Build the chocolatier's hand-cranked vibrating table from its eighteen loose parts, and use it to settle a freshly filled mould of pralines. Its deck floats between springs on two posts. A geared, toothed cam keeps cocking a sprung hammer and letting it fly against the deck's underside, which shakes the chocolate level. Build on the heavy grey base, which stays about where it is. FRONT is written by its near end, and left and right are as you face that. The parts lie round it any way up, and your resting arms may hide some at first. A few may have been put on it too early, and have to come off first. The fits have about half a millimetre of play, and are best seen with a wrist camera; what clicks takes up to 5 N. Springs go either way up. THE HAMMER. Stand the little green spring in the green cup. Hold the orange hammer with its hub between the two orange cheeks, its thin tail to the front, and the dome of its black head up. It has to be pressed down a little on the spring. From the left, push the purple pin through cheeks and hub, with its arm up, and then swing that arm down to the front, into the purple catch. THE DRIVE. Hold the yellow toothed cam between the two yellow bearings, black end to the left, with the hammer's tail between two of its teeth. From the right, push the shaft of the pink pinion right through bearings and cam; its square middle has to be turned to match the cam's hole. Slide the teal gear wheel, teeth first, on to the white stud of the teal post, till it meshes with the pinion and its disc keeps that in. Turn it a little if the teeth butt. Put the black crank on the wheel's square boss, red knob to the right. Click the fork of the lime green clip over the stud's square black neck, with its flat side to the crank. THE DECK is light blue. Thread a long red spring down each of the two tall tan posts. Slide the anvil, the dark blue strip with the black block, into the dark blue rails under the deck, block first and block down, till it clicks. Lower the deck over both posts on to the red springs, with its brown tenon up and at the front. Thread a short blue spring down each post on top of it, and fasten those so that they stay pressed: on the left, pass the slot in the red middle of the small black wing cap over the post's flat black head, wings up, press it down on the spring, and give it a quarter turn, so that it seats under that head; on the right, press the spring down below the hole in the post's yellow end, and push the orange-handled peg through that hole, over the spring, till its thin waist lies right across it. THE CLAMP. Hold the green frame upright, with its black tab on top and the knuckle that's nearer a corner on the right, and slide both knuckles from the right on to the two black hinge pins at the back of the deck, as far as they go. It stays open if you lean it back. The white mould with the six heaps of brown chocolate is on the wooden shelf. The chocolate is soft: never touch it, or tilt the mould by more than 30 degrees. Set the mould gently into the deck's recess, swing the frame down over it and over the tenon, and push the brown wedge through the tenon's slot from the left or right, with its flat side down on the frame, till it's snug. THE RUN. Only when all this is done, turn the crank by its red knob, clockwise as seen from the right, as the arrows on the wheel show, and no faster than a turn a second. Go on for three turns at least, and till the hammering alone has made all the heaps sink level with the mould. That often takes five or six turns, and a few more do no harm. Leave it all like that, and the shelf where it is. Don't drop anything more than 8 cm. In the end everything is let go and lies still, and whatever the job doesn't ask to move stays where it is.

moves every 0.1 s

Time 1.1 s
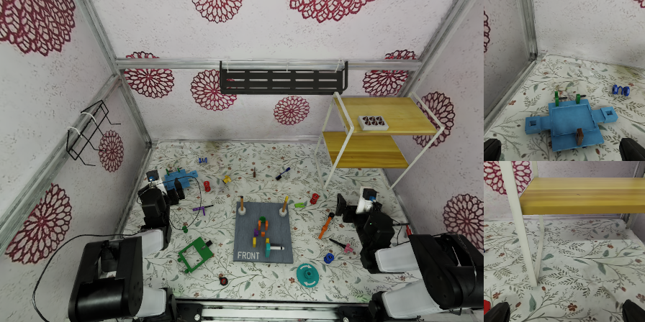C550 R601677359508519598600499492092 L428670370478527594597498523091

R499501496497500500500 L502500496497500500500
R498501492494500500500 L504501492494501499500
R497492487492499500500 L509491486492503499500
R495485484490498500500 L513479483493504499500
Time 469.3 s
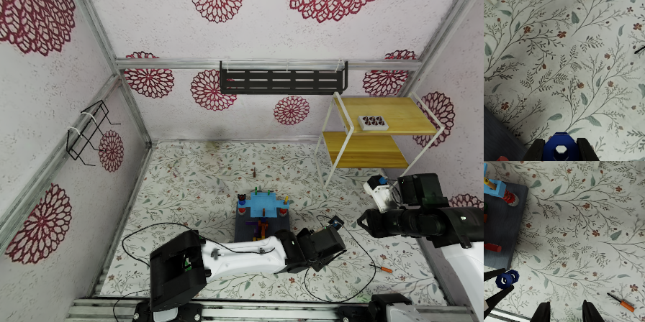C550 R587649320482588543598512516029 L560674314551576541561502421024

R515513499497520503500 L467460498498498499490
R515514499497521503500 L463462499
R513513498497519502500 L465468499499499498490
R513511498498519502500 L459479499498498500490
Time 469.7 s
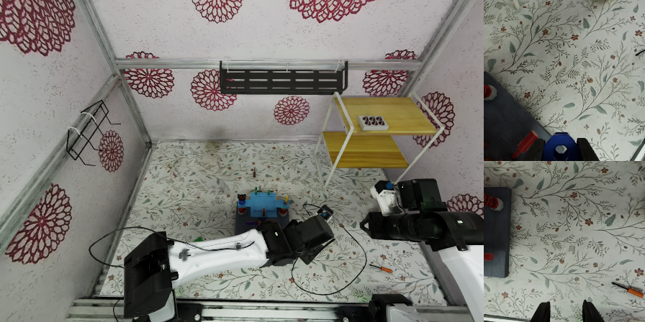C550 R590653319487590542599516498029 L550663316551575542564500423024

R514511499498519502500 L456490498497498501490
R514512498498519502500 L455496498497499502490
R514513498497520502500 L454497499498499501490
R515514498497520502500 L455497500499499499490
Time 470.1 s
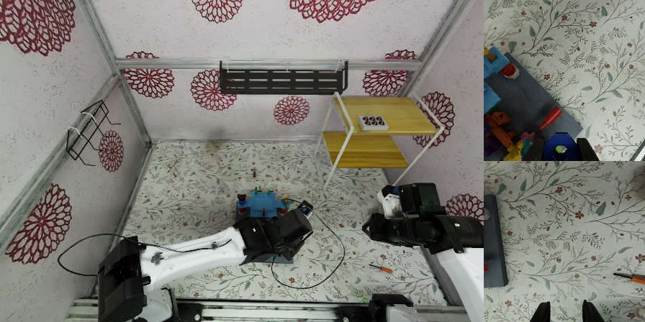C550 R593657318491591540596519481029 L537663318548577542567499426024

R514512498498519502500 L461498498
R514512498498519502500 L463504499500500499490
R514512497498519502500 L465508499500501499490
R514512498498518501500 L466512499500500499490
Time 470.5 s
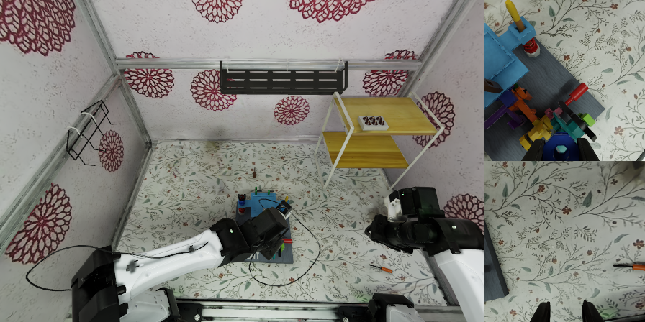C550 R597660316494592538591521463029 L523668319544579542570500428024

R515514497497520502500 L467512500500500499490
R515515497497521502500 L470511501
R514512497497518501500 L477507500501501497490
R515513496497520501500 L482505499502501498490
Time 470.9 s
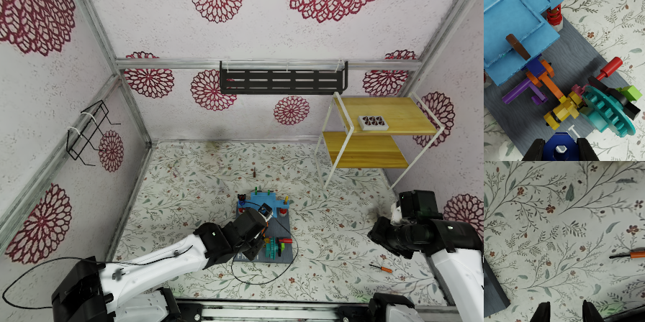C550 R600664315497594535582522447029 L512674320541581542572500431024

R516515496496522502500 L487502499502502499490
R519519494495525502500 L491500499502502498490
R519520493495526503500 L495497499502502498490
R519520494495526503500 L500494498502502497490
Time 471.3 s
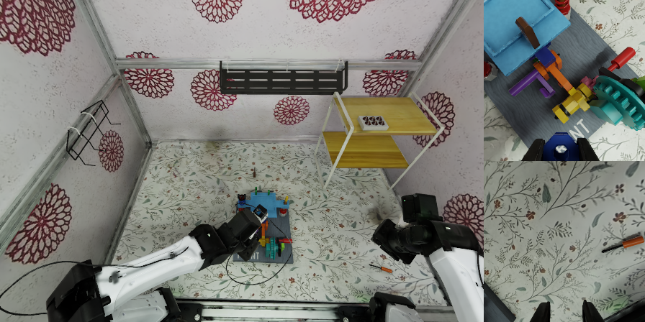C550 R604669313501595531567522429029 L509676321540581542572501431024

R519520494494527503500 L502493498502502497490
R518520494494526502500 L502493498502502497490
R518520493494526502500 L501493498502502497490
R518521492494527502500 L501494498502502497490
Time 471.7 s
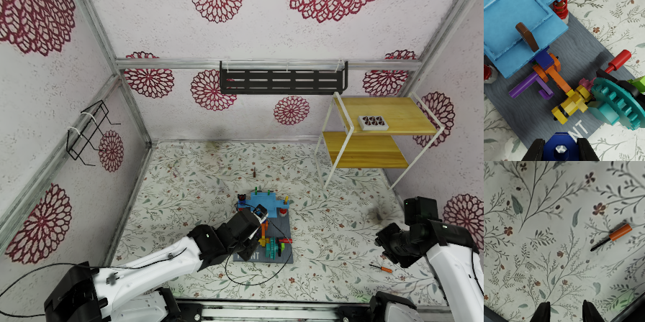C550 R608675311503597524546520413029 L509675320542580543571500430024

R519520492494527502500 L501497498
R519520492494527502500
R519520492494526502500
R519521492493526502500
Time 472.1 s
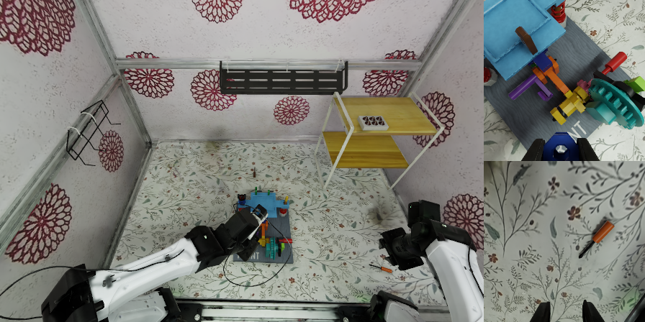C550 R613681309503598518520517404029 L509674320543579543571500429024

R519521491493526502500
R518521490493526502500
R518520490493526502500
R517519490493525502500
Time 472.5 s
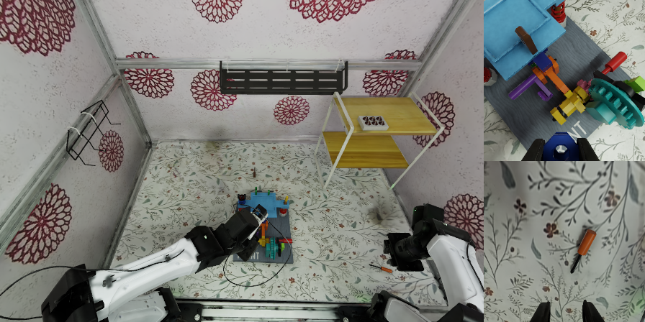C550 R618687307502599512494512401029 L509674320543579543571500429024

R515518490493522501500
R512515490494518501500
R510513490494515500500
R509512490494514500500
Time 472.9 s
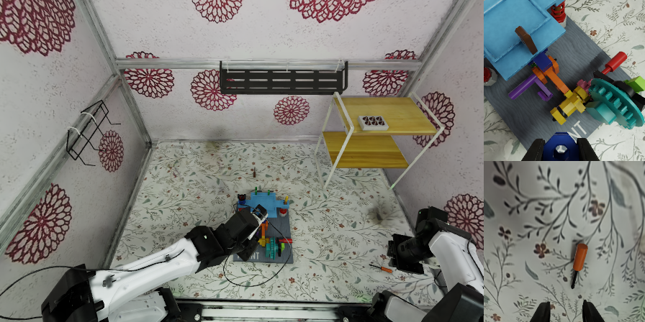C550 R621691306501600508477508403029 L509674320543579543571500429024

R508511489494512500500
R507511488494511501500
R506510488494510501500
R504510487493509501500
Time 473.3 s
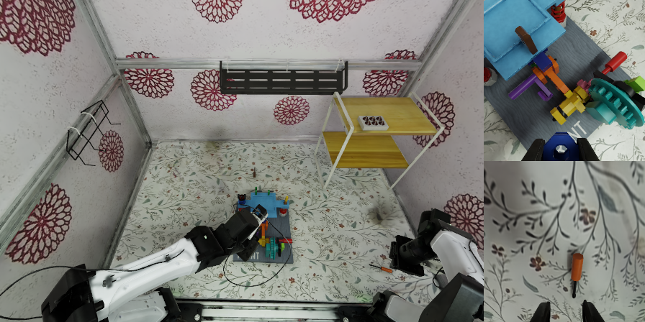C550 R623693305499600506467506406029 L509674320543579543571500429024

R502508488494507501500
R501506489494504500500
R501505490495503500500
R500504490495502499500
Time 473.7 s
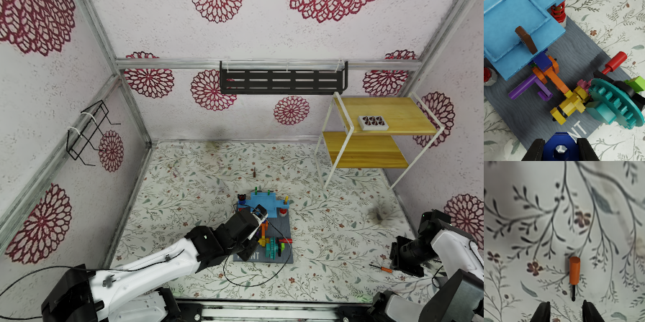C550 R623694305499600505464504407029 L509674320543579543571500429024

R500504491495502499500
R500504490495502499500
R500503491496501500500
R500502493497500500500
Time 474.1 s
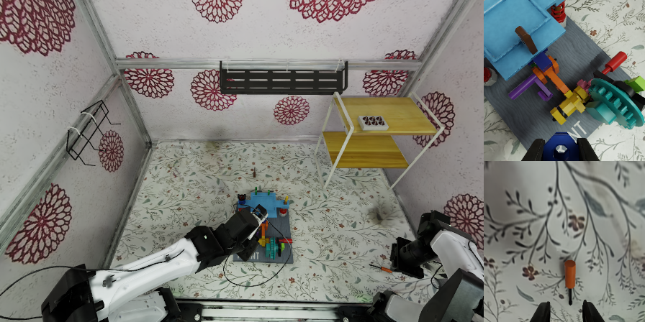C550 R624694304500600503462503407029 L509674320543579543571500429024

R499501495
R499501496
R498501497
R499500498
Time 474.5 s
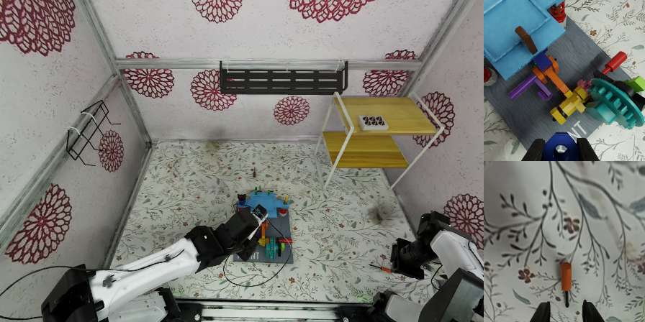C550 R624695303500600501462501408029 L509674320543579543571500429024

hold
hold
hold
hold
hold
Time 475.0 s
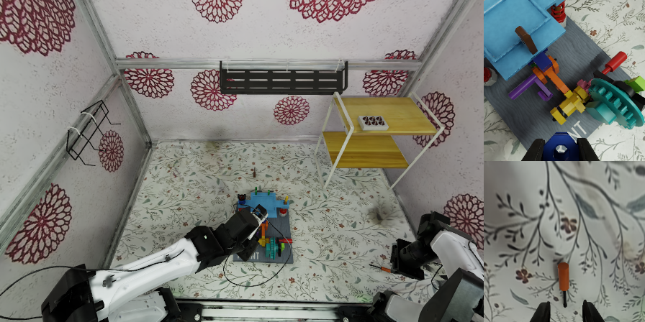C550 R623695302499600501462500408029 L509674320543579543571500429024

R500505504501499499500
R501510507502498499500
R501516508502497498500
R502517509503498498500
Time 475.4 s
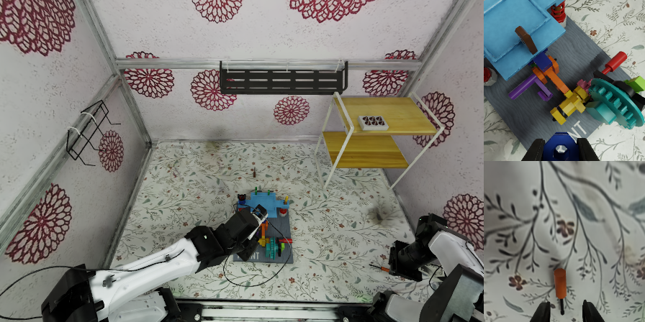C550 R623698302498600499462499407029 L509674320543579543571500429024

R503513510504498497500
R503511510504498497500
R503509509504498498500
R503510508503498498500
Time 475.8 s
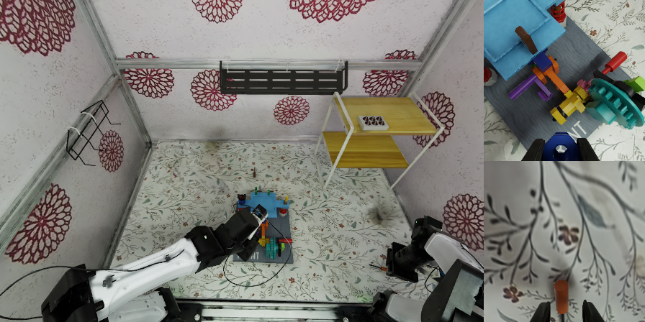C550 R623702302499600500463500407029 L509674320543579543571500429024

R502508507502499498500
R501508506502499499500
R500507504
R500506503501499499500
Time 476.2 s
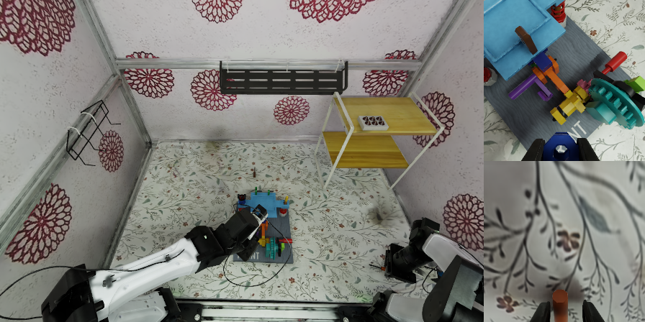C550 R623704302499600500463499407029 L509674320543579543571500429024

R500504504
R502502506
R502501506
R501501505
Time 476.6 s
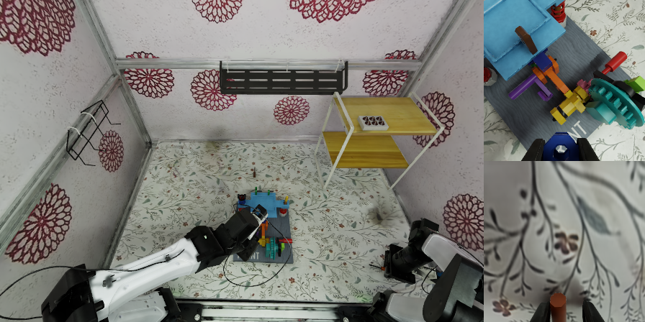C550 R623705302498600500464499407029 L509674320543579543571500429024

R501500505
R501500504
R501500503
hold
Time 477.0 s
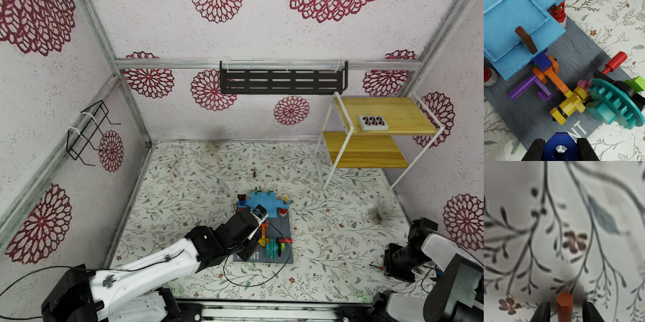C550 R623705303499600501465501407029 L509674320543579543571500429024

hold
hold
hold
R500500499500500501471
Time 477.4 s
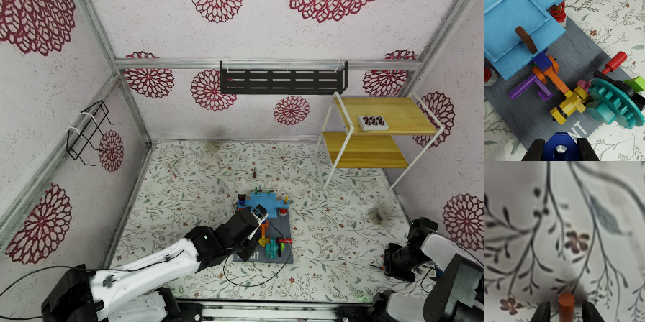C550 R623705303500600501465501406020 L509674320543579543571500429024

R500500499500500501471
R500500500500500501490
R500500500500500500491
R500500500500500500491
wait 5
R498494497499500501491
R497488495497500501491
R495480503500499498491
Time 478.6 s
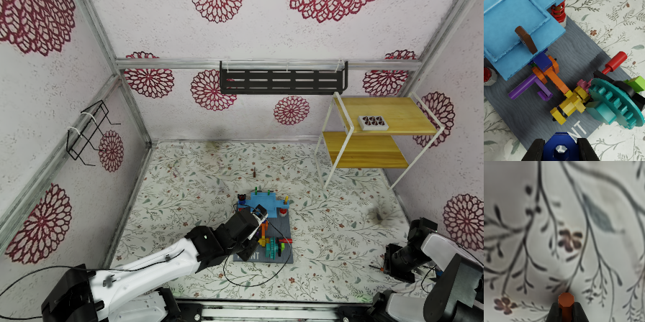C550 R622704302499600499465499406010 L509674320543579543571500429024

R495473513503498494491
R492472528508496489491
R489475535511496487491
R490481533510498488491
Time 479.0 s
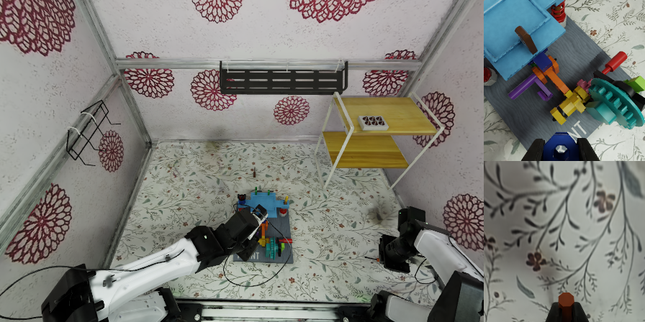C550 R618698309507600505474507404010 L509674320543579543571500429024

R490482536512500487491
R490481541514500486491
R487480546516499486491
R486479548517499486491
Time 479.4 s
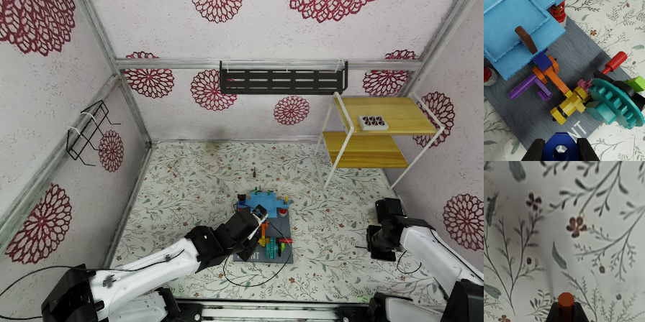C550 R612695319517597515483518403010 L509674320543579543571500429024

R485479548517499487491
R485480546517499488491
R483478546519499489491
R480477546521499490491
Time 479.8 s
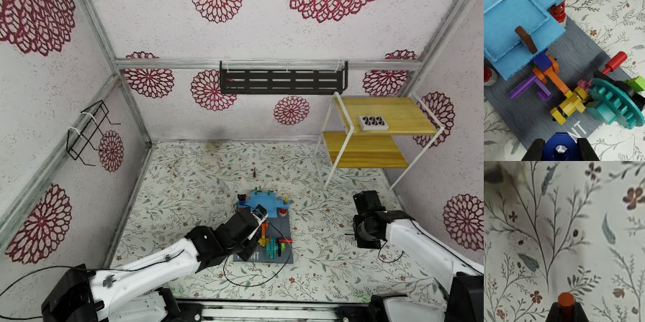C550 R606693328525593525491528404010 L509674320543579543571500429024

R482477541520499492491
R479475540523499494491 L500500498499500500490
R476473540525499495491 L500501497498501500490
R480476534522499496491 L500501497
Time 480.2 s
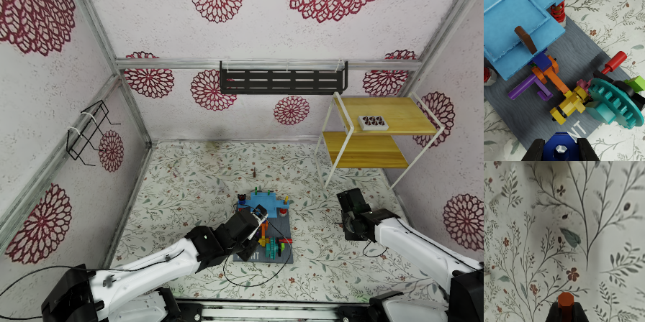C550 R597688339530585544500546411010 L510674320543579543571500429024

R479475533524499497491 L506491501497506500490
R477474533526499497491 L512482506497511499490
R473475531526498498491 L519469514499516497490
R474477528525498498491 L523459518501519495490
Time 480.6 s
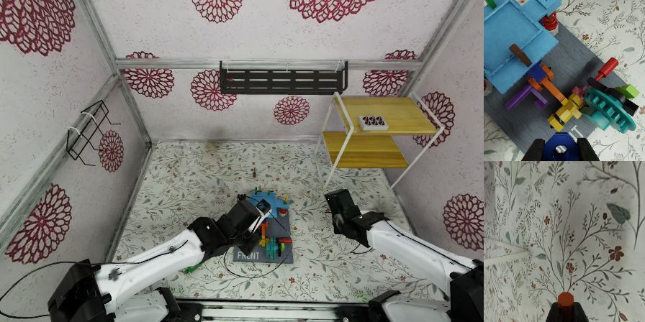C550 R589683347529574561506562422010 L513670323547580537565497424024

R480479525522499498491 L523461515501520495490
R479478524523499499491 L524466516502521496490
R477477524523498500491 L525471517502523497490
R479478521521498500491 L522475515502521497490
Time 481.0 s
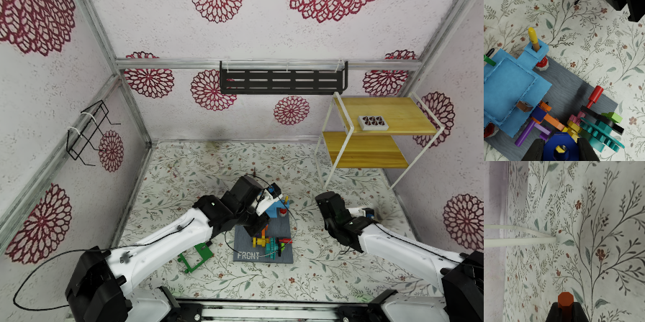C550 R582680352528562574510574434010 L520661331556577530551496414024

R476476518522497503491 L524478518503523496490
R474474515524496505491 L526481520503525495490
R479477511520497505491 L521485515502521496490
R478475508521497507491 L522488516502522495490
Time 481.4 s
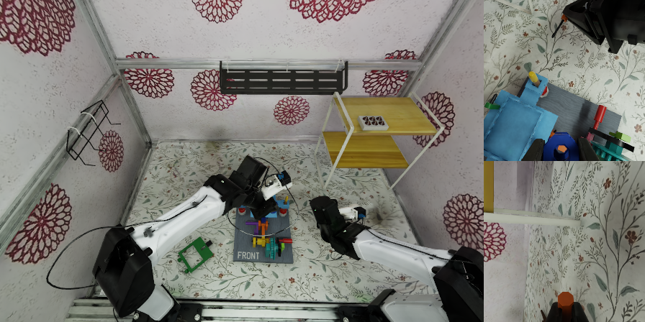C550 R575678354523551583512583445010 L527658339563575521536496407024

R476473505523496510491 L524488517503525495490
R472473501524495512491 L528490524503526495490
R471470500525495514491 L527495525503525495490
R473468501525495515491 L522499518503523496490
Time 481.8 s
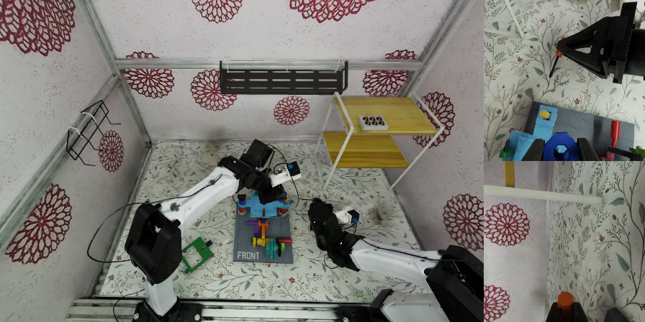C550 R567675354513536592507593463010 L536658349569572508514498401024

R475469501524496515491 L519499514503521496490
R483473502519498512491 L512496506502516496490
R487478502515498510491 L509496505502513496490
R490482502513499508491 L508497504502510496490
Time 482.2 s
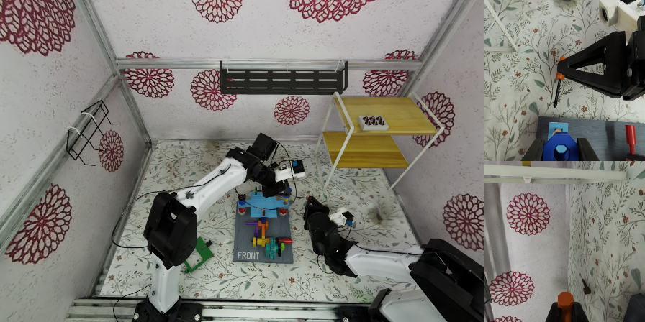C550 R562672354507525597501597475010 L540659353570571501501500400024

R492487500510499506491 L507496504502508496490
R493493500507499504491 L505499503501506497490
R496495500506499503491 L503500502501504497490
R497497500505499502491 L503499502501503497490
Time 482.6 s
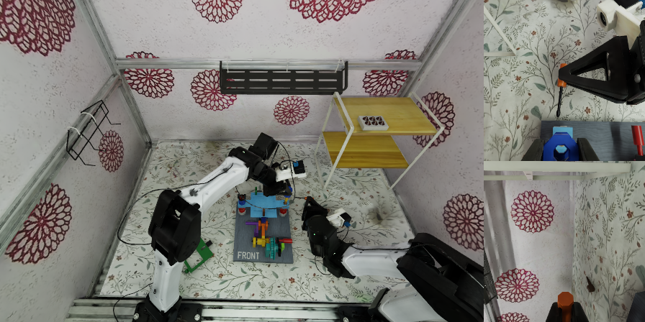C550 R561673354506521598499598479010 L541660354571570499497503400024

R497499500504499502491 L503500502500502497490
R497497500504499502491 L502502501500502497490
R497496500504499502491 L501504500499502498490
R497498499503499502491 L500506499498502499490
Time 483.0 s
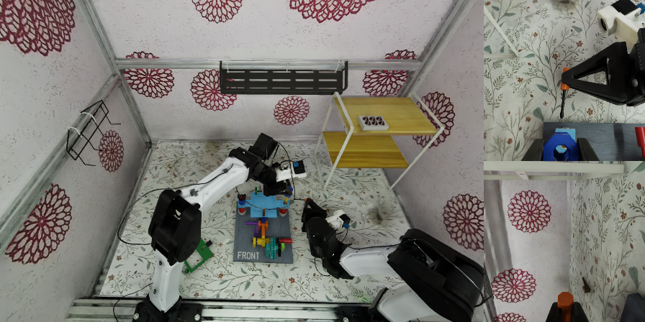C550 R561676354506521598500598479010 L542661355571570500496504400024

R497498499502499501491 L500506498498502499490
R497497500 L500505498498502499490
R497495500503500502491 L500505498498502499490
R497495500503500502491 L500503499498502498490
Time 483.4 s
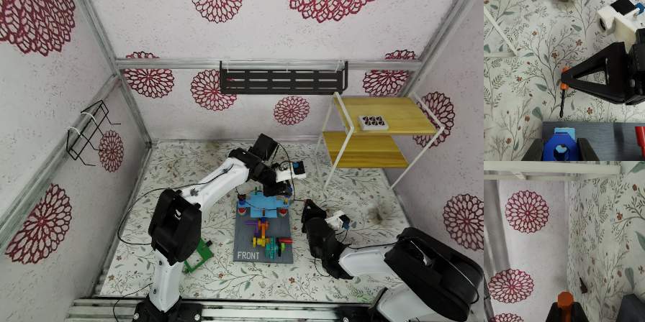C550 R561677354506522597501597478010 L542661355571570500496504400024

R497493500503499502491 L500503499498502498490
R497491500504499502491 L501503499498502498490
R497491500504499503491 L501502499
R497492500503499502491 L501501499
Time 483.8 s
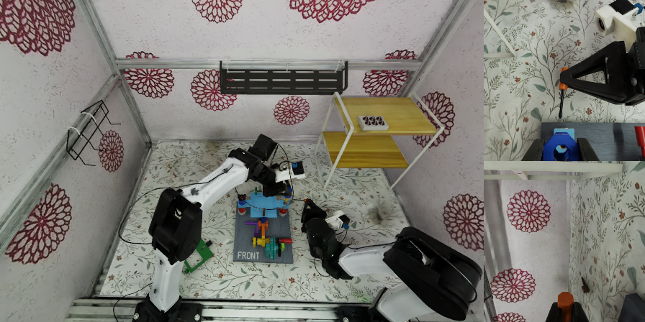C550 R561676354505521598500598479010 L542662355572569498495502400024

R498495499
R499497499
R500498500
hold
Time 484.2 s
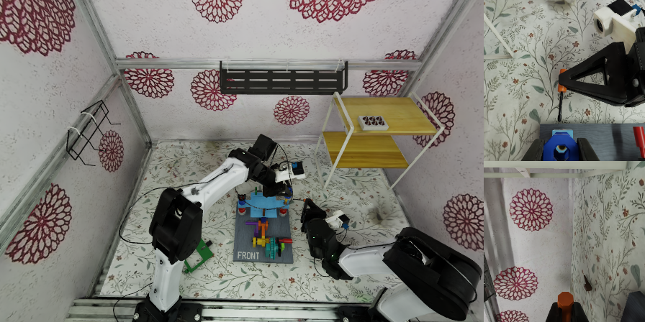C550 R560675354505520598499598480010 L542662354573569497494502400024

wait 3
L500500500
L500501500
L500502500
L499503500500500501490
L500504500
L499505500
L499506500
L499506500
L499508500499499502490
L499508500
L499511501
